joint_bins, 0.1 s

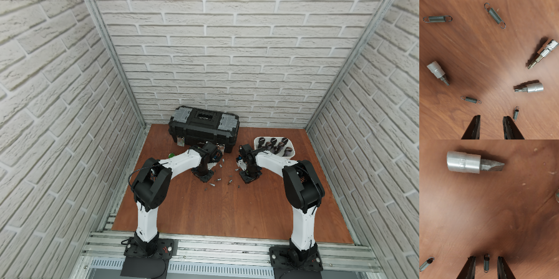R joints 26 118 81 -52 0 -5, 340 -142 14, 0 0 -100, 51 -86 0, 25. L joints -32 113 81 -54 -1 4, 321 100 50, 7 -4 -100, -59 -81 -1, 21. Camera -93 37 870, 64 5 -77, 6 -100 -1

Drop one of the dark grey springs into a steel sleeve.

128 128 128 128 128 128 66 135 136 132 142 127 123 58
